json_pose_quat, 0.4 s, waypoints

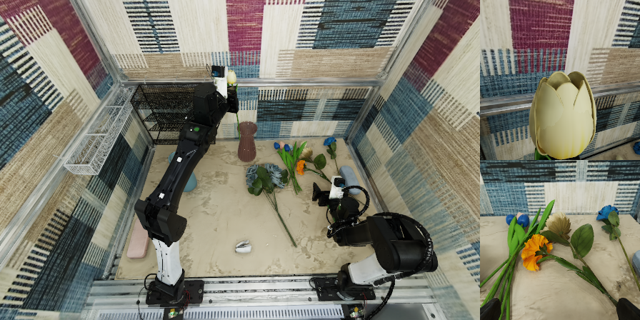R 371 -309 105, 98 1 -18, 1 -100 -3, 91. L 544 80 474, 92 -39 -1, -39 -92 9, 5. Camera -85 59 870, 62 0 -78, -2 -100 -2
{"right": {"position": [0.371, -0.309, 0.105], "rotation": [0.013, -0.768, 0.006, -0.640], "gripper": 0.091}, "left": {"position": [0.544, 0.080, 0.474], "rotation": [0.171, 0.703, -0.109, 0.682], "gripper": 0.005}}

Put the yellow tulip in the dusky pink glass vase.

{"left": {"position": [0.542, 0.074, 0.508], "rotation": [0.186, 0.645, -0.108, 0.733], "gripper": 0.000}}
